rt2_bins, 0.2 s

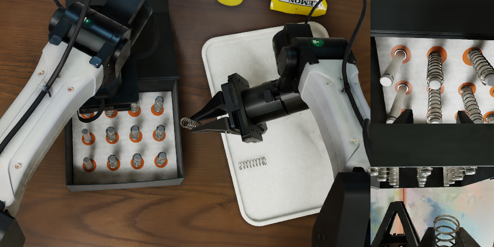R 342 -97 134, -18 84 -52, -98 -20 2, 14. L 381 48 118, 0 -2 -100, 9 -100 2, 29. Camera 158 1 872, 24 -10 -96, 0 -99 11

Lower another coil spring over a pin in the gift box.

0 128 128 128 128 128 127 255 112 103 154 82 125 138 146
